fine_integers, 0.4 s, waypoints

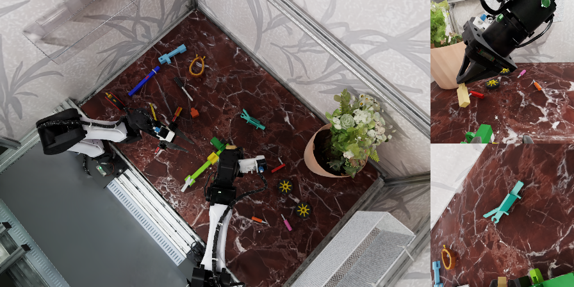R 379 -77 166, 75 25 -62, -37 -62 -69, 5. L 253 61 188, 30 -95 0, -95 -30 -12, 28. Camera 179 -152 1166, 15 15 -98, 71 -70 0
37855,-7694,16590,-22365,8953,-8949,457,25349,6094,18837,13874,-11516,15190,2833

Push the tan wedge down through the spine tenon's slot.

40565,-4143,23799,-17129,9291,-10098,0,27798,7741,20553,15557,-7703,13595,2762
